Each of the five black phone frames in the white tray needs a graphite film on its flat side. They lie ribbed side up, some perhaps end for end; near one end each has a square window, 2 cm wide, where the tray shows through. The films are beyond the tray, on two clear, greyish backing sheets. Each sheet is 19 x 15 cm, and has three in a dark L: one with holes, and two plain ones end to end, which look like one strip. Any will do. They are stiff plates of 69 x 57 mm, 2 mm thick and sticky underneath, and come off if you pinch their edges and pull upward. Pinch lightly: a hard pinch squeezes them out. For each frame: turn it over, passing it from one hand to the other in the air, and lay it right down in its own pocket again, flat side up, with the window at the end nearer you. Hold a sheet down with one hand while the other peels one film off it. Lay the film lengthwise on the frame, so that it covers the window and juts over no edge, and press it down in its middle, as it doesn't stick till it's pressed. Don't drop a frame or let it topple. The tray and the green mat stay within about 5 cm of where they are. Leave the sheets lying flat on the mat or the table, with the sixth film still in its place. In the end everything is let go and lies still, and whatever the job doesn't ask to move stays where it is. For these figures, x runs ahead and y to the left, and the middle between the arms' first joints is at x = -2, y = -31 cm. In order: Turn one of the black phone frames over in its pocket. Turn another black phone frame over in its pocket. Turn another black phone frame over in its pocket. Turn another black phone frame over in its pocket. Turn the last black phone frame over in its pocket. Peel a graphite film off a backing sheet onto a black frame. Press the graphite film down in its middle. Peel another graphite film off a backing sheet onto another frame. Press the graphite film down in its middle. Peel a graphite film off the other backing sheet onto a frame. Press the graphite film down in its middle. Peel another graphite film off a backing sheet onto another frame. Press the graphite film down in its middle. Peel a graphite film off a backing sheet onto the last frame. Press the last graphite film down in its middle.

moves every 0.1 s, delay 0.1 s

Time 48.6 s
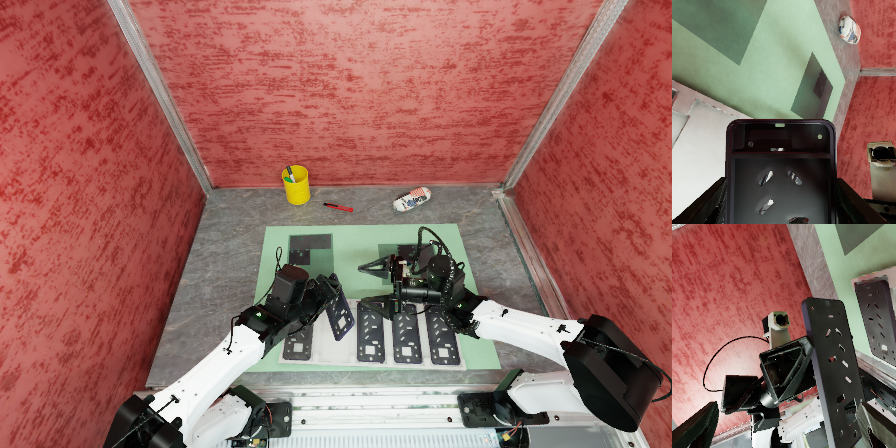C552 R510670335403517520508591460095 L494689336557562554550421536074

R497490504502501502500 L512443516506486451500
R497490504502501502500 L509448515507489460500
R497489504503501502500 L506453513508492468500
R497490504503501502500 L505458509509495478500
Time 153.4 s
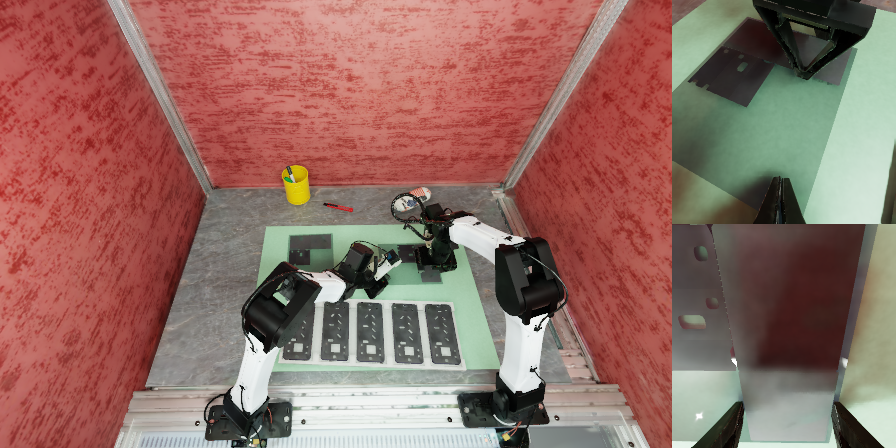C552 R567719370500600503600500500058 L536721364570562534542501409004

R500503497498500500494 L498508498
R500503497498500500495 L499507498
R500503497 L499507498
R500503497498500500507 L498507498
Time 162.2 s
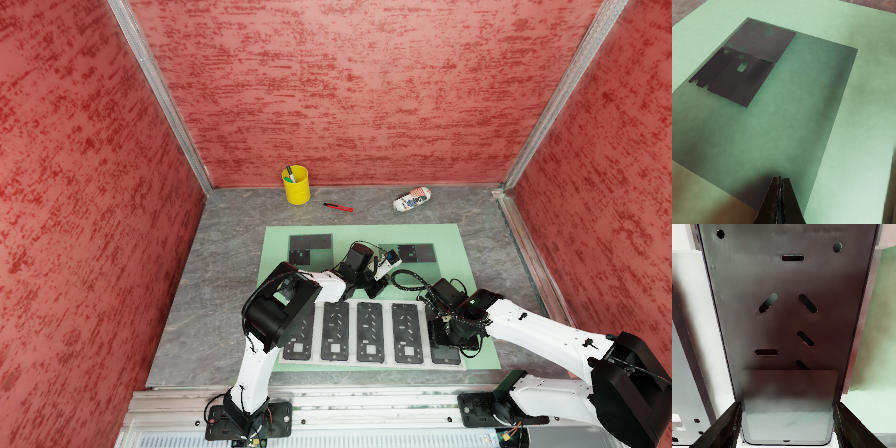C552 R566716313500600503600500494064 L536721364571562534542501409004

L498507498
L498507498
L498507498
L498507498
R498494502503500502500 L498507498
R496489504506500504500 L498507498
R495484506508500506500 L498507498
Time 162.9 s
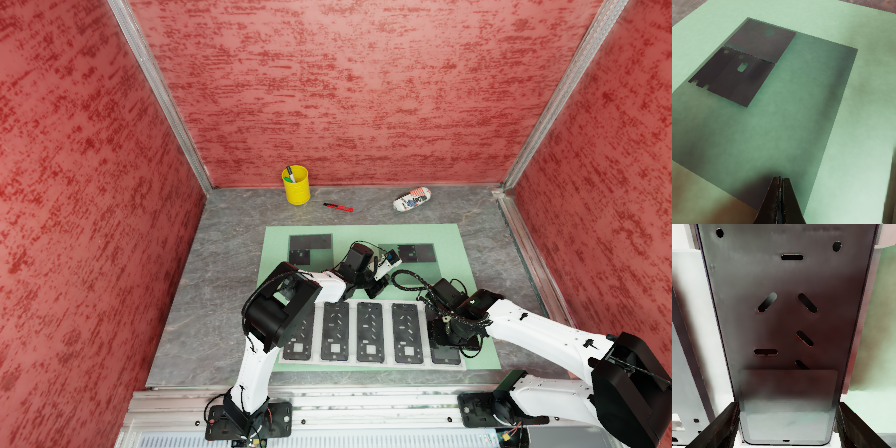C552 R566715313499600504600501494065 L536721364571562534542501409004

R495482507509500507500 L498508498
R497488505506500505500 L498507498
R499494502503500503500 L498508497
R500499500500500500494 L498507498
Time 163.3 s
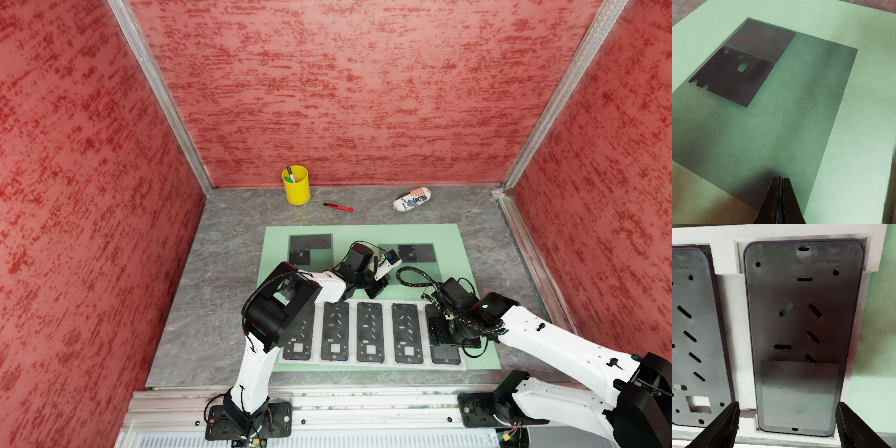C552 R564711315493599513600508495065 L536721364571562534542501409004

R500501498498500500494 L498508498
R500501498497500499488 L498507497
R501501498496500499488 L498507498
R500501499497500499488 L498507498
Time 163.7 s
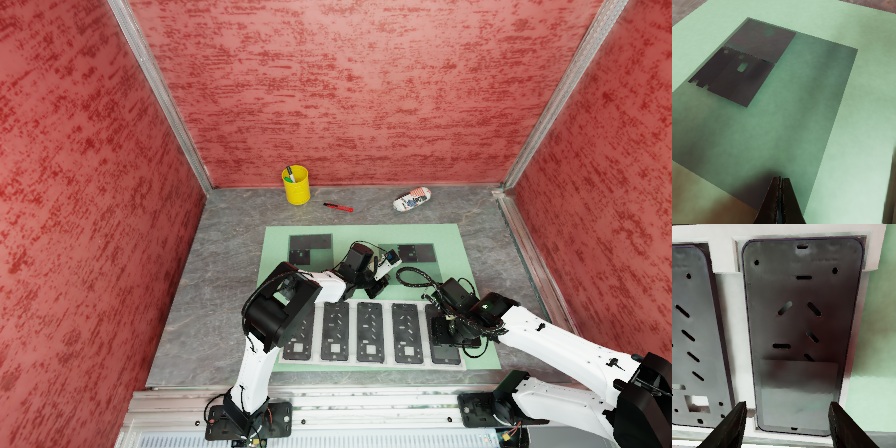C552 R565711314494599512600507495052 L536721364571562534542501409004

R499498500499500500488 L498507497
R498498501499500500488 L498507498
R499500501498500500488 L498507497
R500504500496500499488 L498508497
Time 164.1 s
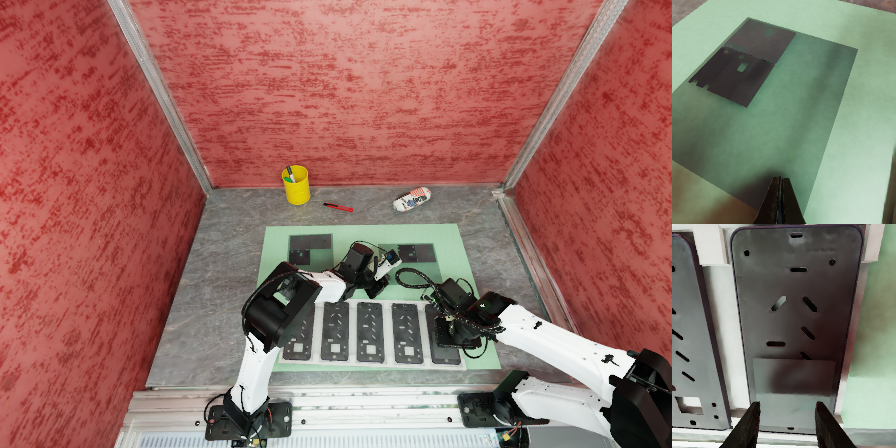C552 R565712314495599509600505494034 L536721364571562534542501409004

R500506499495500497488 L498507498
R501508498495499497488 L498507497
R500507499495499497488 L498507497
R499504500497499499491 L498508497
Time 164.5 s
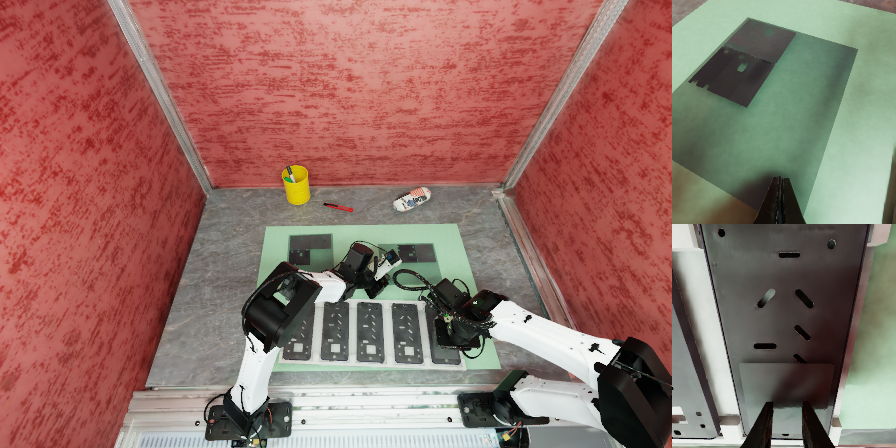C552 R566715312499600503600501494015 L536721364571562534542501409004

R498504501499499499495 L498507498
R499505501 L498507497
R499508501499499500500 L498507497
R499509501 L498508497
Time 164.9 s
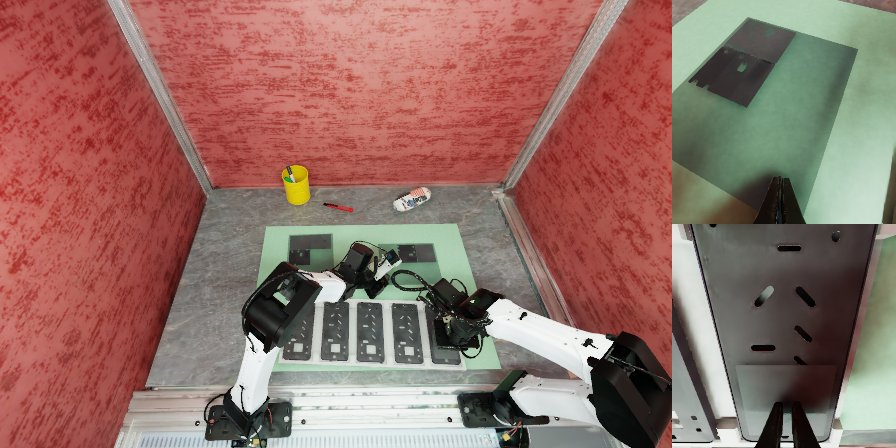C552 R566716312500600502600500494005 L536721364571562534542501409004

R499510500 L498507498
R500511499 L498507497
R500511499 L498507497
R500511499 L498507497
R500511499 L498508497
R500511499 L498508497
R500511499 L498507497
R500511499 L498507498
R500511499 L498508497
R500511499 L498507497
R500511499 L498507497
R500511499 L498507497
R500508499 L498507497
R500505500 L498507497
R500498500 L498507497
R500492500 L498507497
R499481501 L498507498
R499470501 L498507497
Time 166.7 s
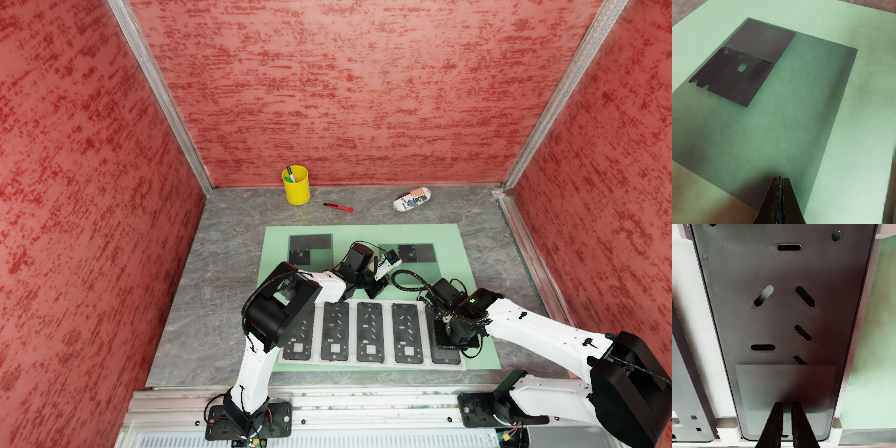C552 R566715312500600501600500494005 L536721364571562534542501409004

R499461501500500500540 L498507497
R500458499500500500540 L498508497
R501463501499496499540 L498507498
R500469505498492499534 L498507497
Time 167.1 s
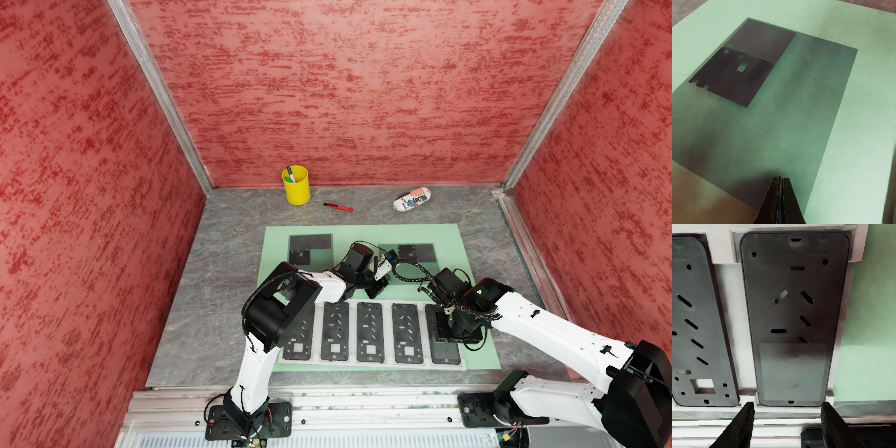C552 R565704314499600503600501494049 L536721364571562534542501409004

R495475520498482499524 L498507498
R491480534498474499508 L498507497
R487484549499464499500 L498507498
R485485558500457500500 L498508497
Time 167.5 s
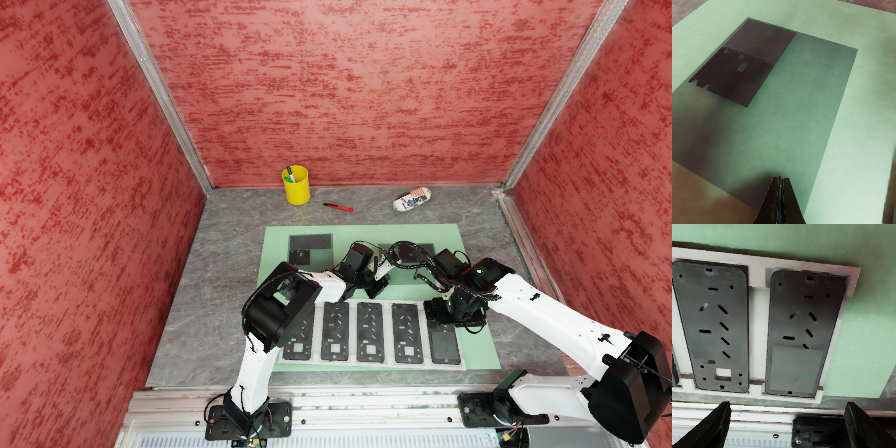C552 R562697322499600502600500509078 L536721364571562534542501409004

R487488564501452500500 L498508497
R490492567502450500500 L498508497498500502500
R496498567502448499500 L498507497
R499502566501448499500 L498507498
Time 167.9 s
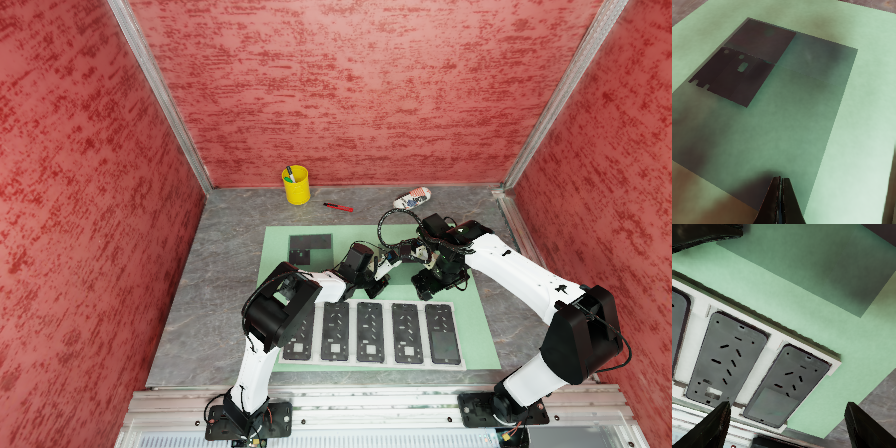C552 R558694343499600503588500548078 L536721364571562534542501409004

R504508566501447499500 L498508498
R507512566501447498500 L498508498498500502500
R512517564501447498500 L498507498
R515520562501448498500 L498508498498500502500
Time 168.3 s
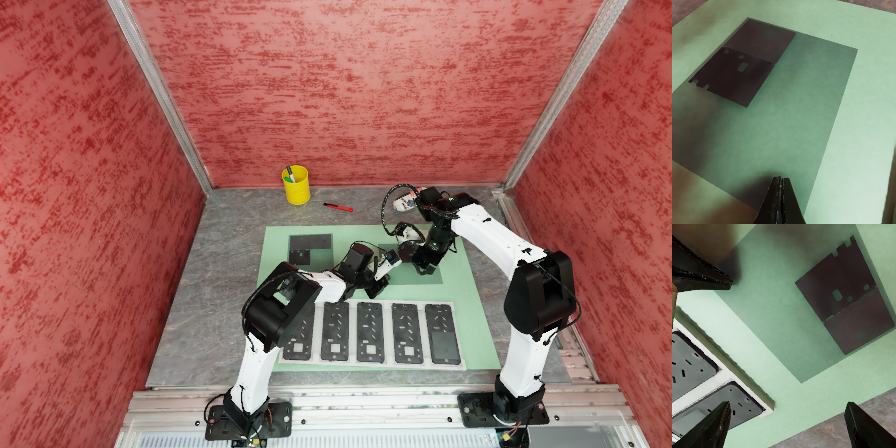C552 R559697366498600504556498583078 L536721364571562534542501409004

R517523553501452498500 L498508498498500502500
R518525544500457498500 L498508498498500502500
R513525527499467498500 L498508498498500502500
R508526517499475499500 L498507498498500502500
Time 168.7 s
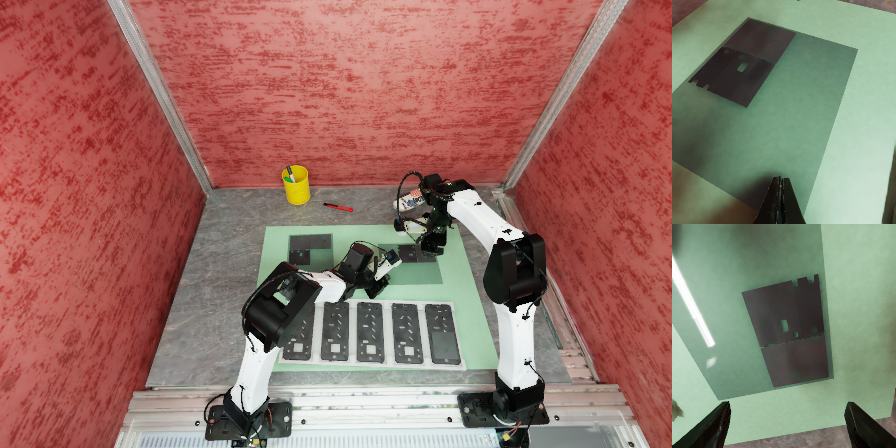C552 R565704383498600505517496598078 L536721364571562534542501409004

R503525507500484499500 L498507498498500502500
R500526506501491500500 L498508498498500502500
R500523503500495500500 L498508498498500502500
R500518504500497500500 L498508498498500502500
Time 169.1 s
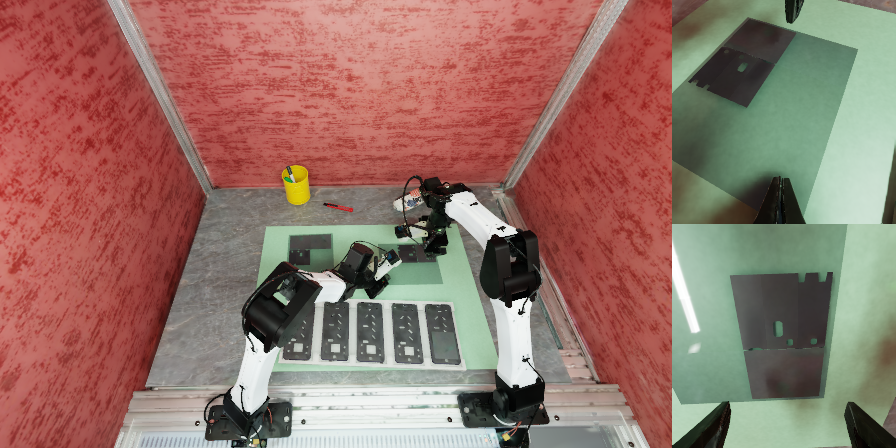C552 R567711385498600504502496600078 L536721364571562534542501409004

R500513504 L498508498498500502500
R500511502 L498508498498500502500
R501511500 L498507498498500502500
R501510499 L498508498498500502500
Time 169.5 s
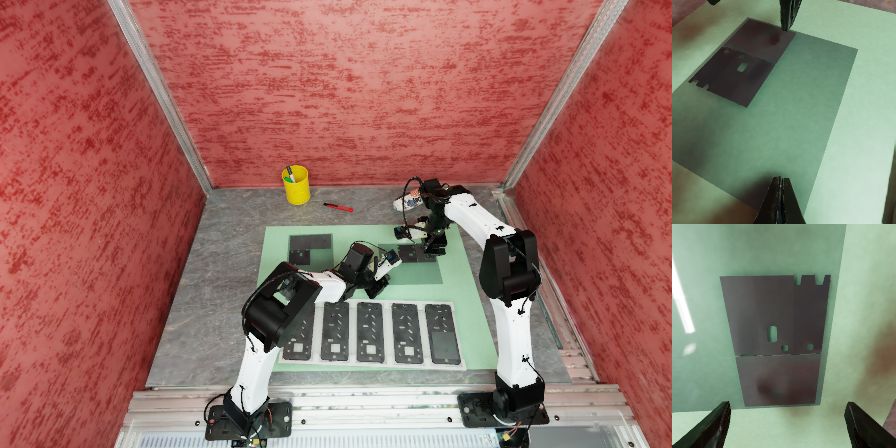C552 R567712386498600506501494600078 L536721364571562534542501409004

R501510498 L498508498498500502500
R501510498 L498507498498500502500
R501509498 L498507498498500502500
R501506499 L498508498498500502500
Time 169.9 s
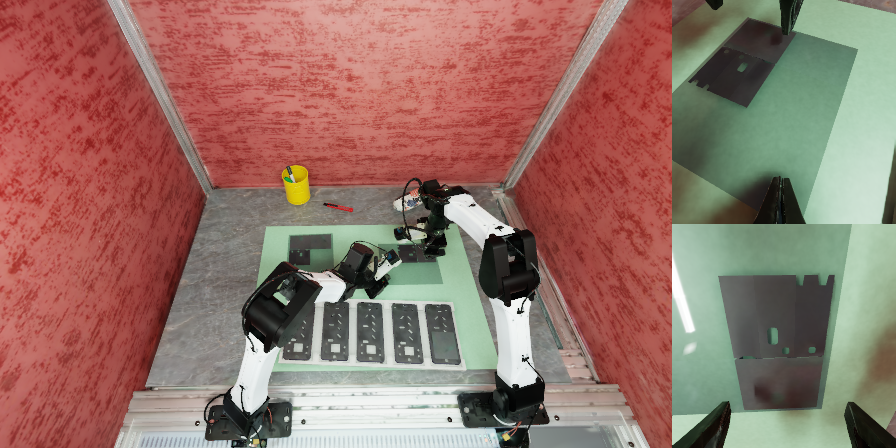C552 R567714386498600505500495600078 L536721364571562534542501409004

R501502500 L498508498498500502500
L498508498498500502500
L498508498498500502500
L498507498498500502500
R501501500 L498507498498500502500
R502503500 L498508498498500502500
R503506500499501500500 L498508498498500502500
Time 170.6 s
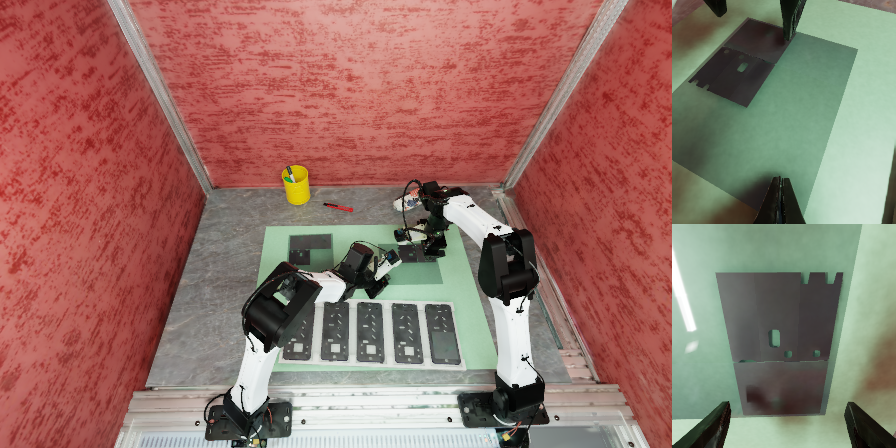C552 R567715386498600504500496600078 L536721364571562534542501409004

R504507500 L498508498498500502500
R503506500 L498508498498500502500
R501507499498500500500 L498508498498500502500
R500508498 L498507498498500502500
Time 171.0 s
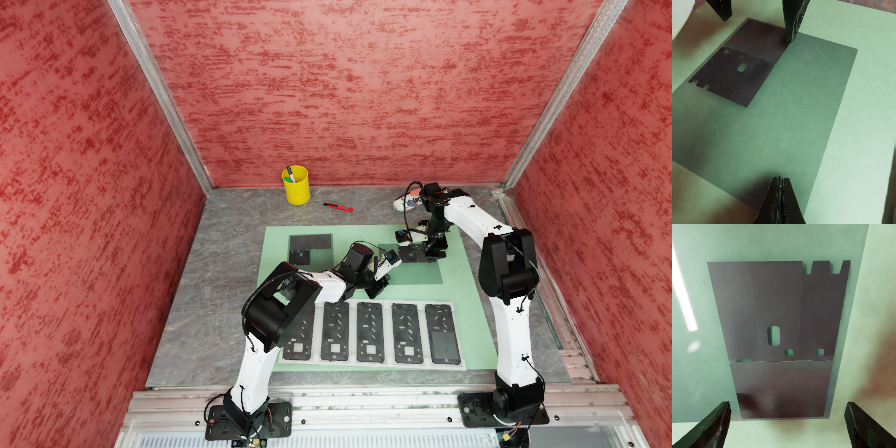C552 R568717386499600503500497600078 L536721364571562534542501409004

R499509498497500500500 L498507498498500502500
R499508498 L498508498498500502500
R499508498498500500500 L498507498498500502500
R499504499 L498508498498500502500
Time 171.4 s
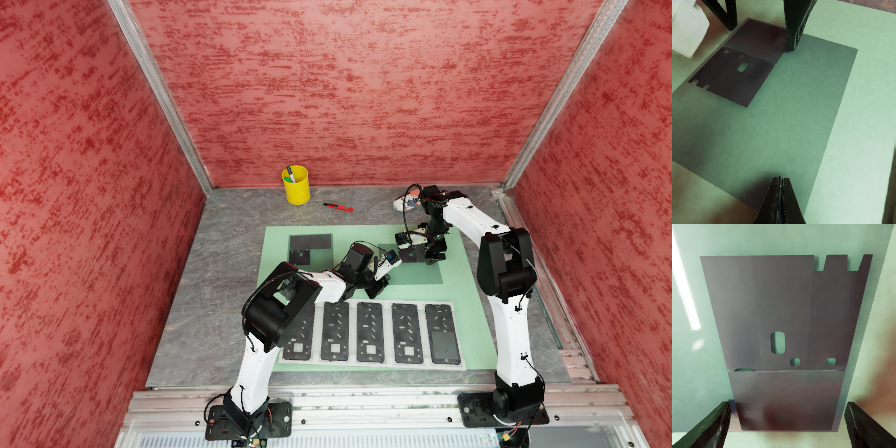C552 R569719385499600501500499600078 L536721364571562534542501409004

R499504499 L498508498498500502500
R499504499 L498508498498500503500
R499504499 L498508498498500502500
R499504499 L498507498498500502500
R499504499 L498507498498500502500
R499504499499500500495 L498507498498500502500
R499504499499500500495 L498508498498500502500
R499504500499500500494 L498508497498500502500
R499503501500500500494 L498508498498500502500
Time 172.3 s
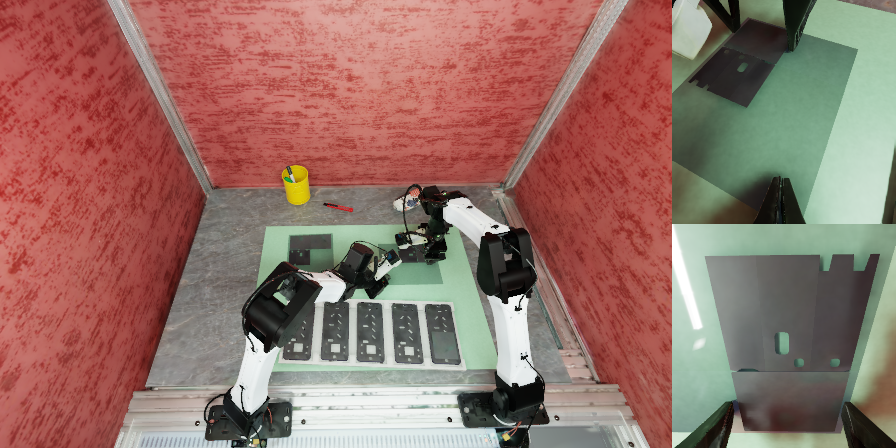C552 R569719385499600500500500600073 L536721364571562534542501409004

R499503502500500500494 L498508498498500502500
R499503501500500500494 L498508498498500503500
R499503500499500500494 L498508498498500503500
R499503500499500500495 L498508498498500503500
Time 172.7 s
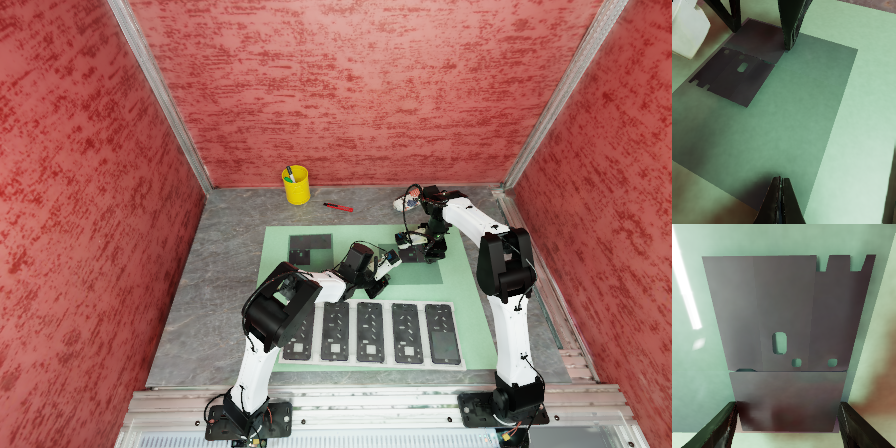C552 R569719385499600500500500600068 L536721364571562534542501409004

R499503500 L498507498498500502500
R499503500500500500507 L498508498498500502500
R499503500 L498508498498500502500
R499503500 L498507498498500503500
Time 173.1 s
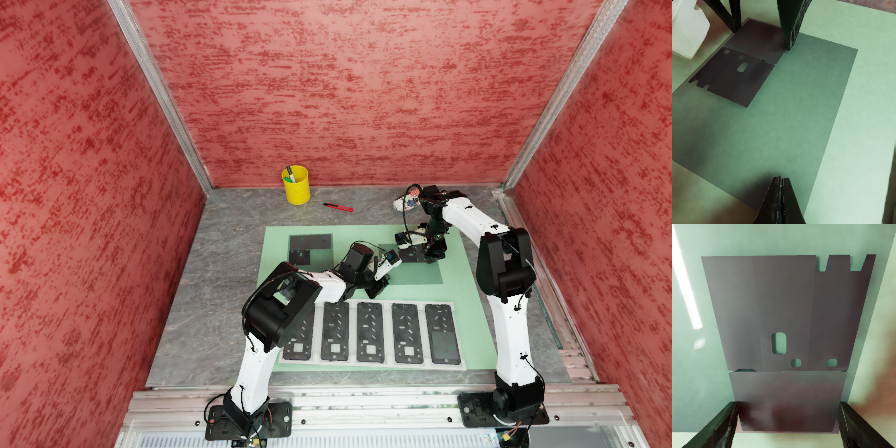C552 R569719385499600500500500600067 L536721364571562534542501409004

R499503500 L498507498498500503500
R499503500 L498508498498500502500
R499503500 L498508498498500502500
R499503500 L498508498498500503500
R499503500 L498507498498500503500
R499502500 L498507498498500502500
R499500500 L498508498498500502500
R499497500 L498508498498500503500
R499493500 L498508498498500503500
R499488500 L498507498498500502500
R499483500 L498507498498500502500
R499477500 L498508498498500503500
R499470500 L498508498498500503500
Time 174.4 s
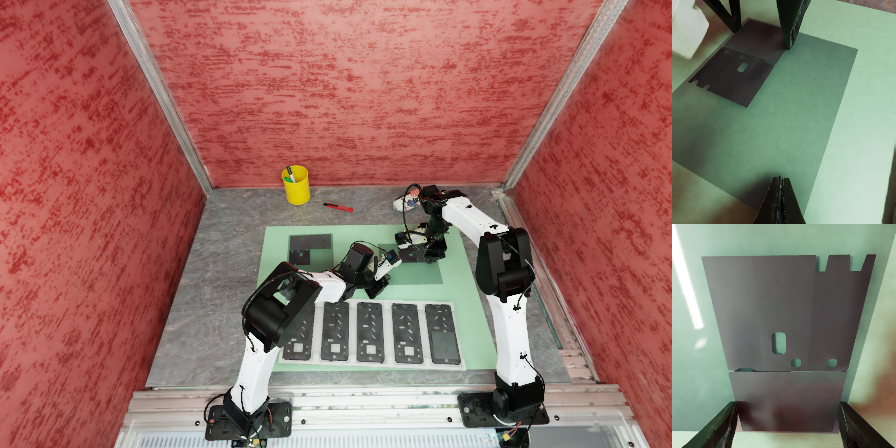C552 R569719385499600499500501600067 L536721364571562534542501409004

R499460500 L498507498498500502500
R499452499 L498508498498500503500
R500451497 L497508498498500503500
R501453492 L497508497498500503500
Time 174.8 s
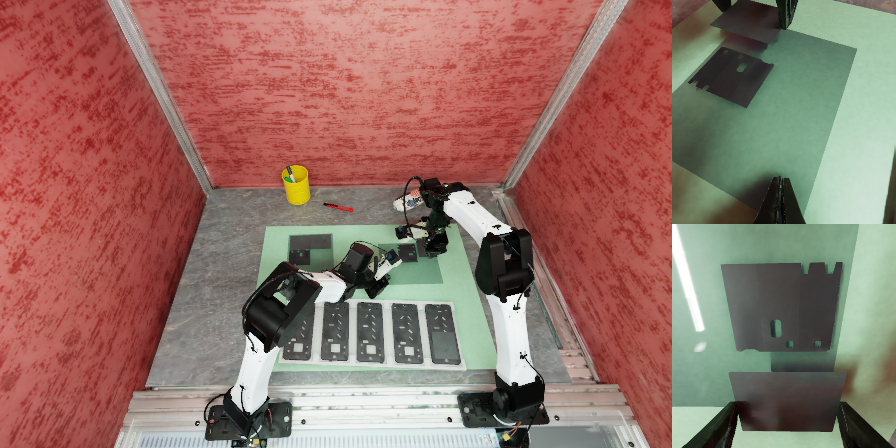C552 R568712387499600500500500600067 L536721364571562534542502409004

R504463478 L497507497498500503500
R505468468 L497507497498500503500
R506468455501501501500 L497507497498500502500
R505463452505501502500 L497507497498500502500
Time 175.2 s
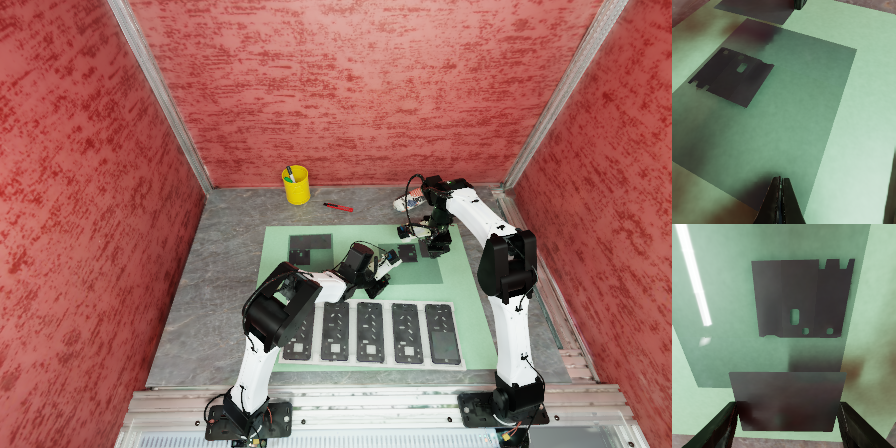C552 R570708378500600493501507600067 L536721364571562534542502409004

R504460453509502503500 L497507497498500503500
R502462458510502503500 L497507497498500503500
R498469457510502504500 L497507497498500503500
R495474454508502504500 L497508497498500503500
